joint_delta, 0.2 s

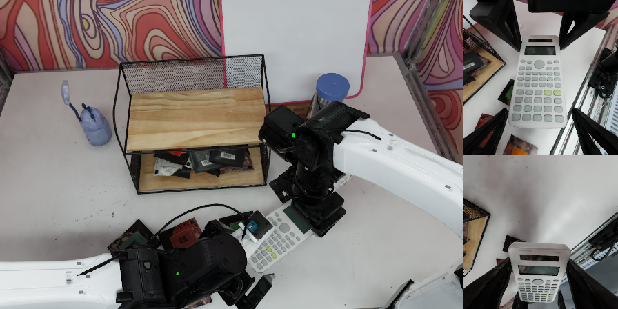R joints 39 86 71 -76 0 94, 195 -148 130, -1 0 -100, -83 -56 1, 78. L joints -79 77 43 -10 -18 -14, 125 -45 121, 44 -61 -67, -82 -57 -2, 93. Camera -120 -1 790, 57 -3 -82, -6 -100 -1

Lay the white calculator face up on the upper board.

R500500500500500500460 L508509512511509507501
